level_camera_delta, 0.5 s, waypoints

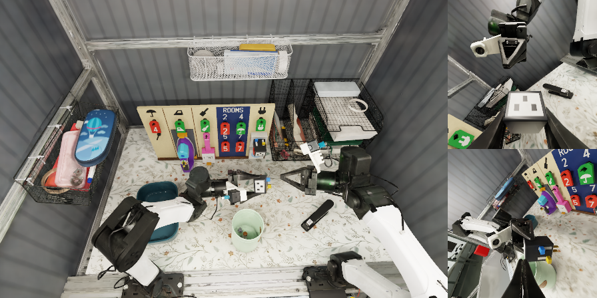R 171 590 349, -93 24 27, 36 68 63, 0. L 93 652 355, 100 -7 4, 7 69 -72, 48. Camera 900, -1 79 61, 100 2 0

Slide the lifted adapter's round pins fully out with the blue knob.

R496523486495494496500 L499499487494508498455
